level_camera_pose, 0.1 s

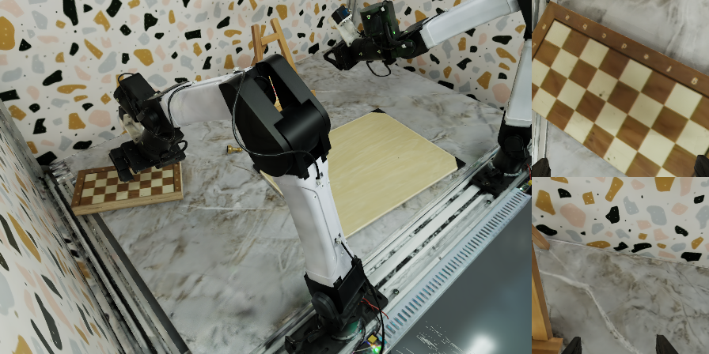R 189 470 987, -55 40 73, 72 -21 66, 50. L -269 545 588, -47 84 28, 72 18 67, 94. Camera 637, 0 70 72, 100 0 0
R547617497445540573572479566050 L433636397453584528572518567094

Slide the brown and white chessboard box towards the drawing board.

L414637405453579540573509568095
